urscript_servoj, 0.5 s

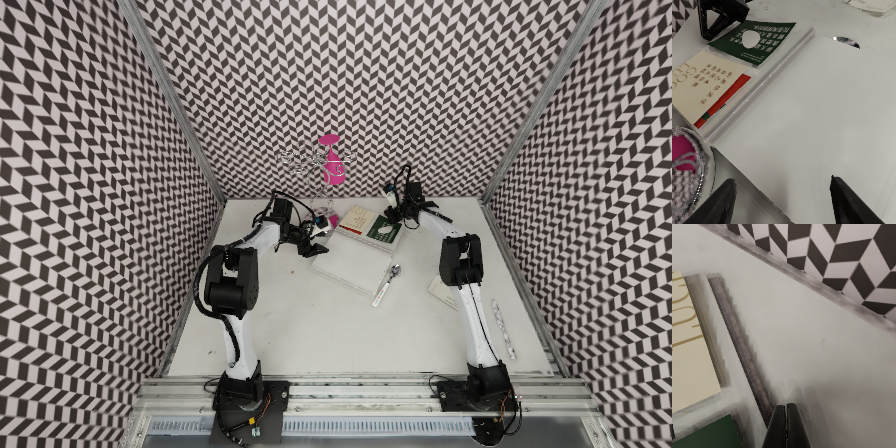R joints 10 154 133 -26 -19 -20, 645 -134 23, 57 43 -70, 60 -80 0, 0. L joints -8 116 85 -32 48 62, 439 118 104, 19 -78 -60, -98 -18 -7, 64. Camera -108 61 881, 63 1 -78, 0 -100 -1
servoj([0.1699, 2.6818, 2.3229, -0.4575, -0.3349, -0.3453]) # right
rq_move(255) # right
servoj([-0.1395, 2.0308, 1.4827, -0.5598, 0.8414, 1.0825]) # left
rq_move(79) # left

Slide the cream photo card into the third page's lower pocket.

servoj([0.1805, 2.6751, 2.3294, -0.4660, -0.3379, -0.3532]) # right
rq_move(76) # left
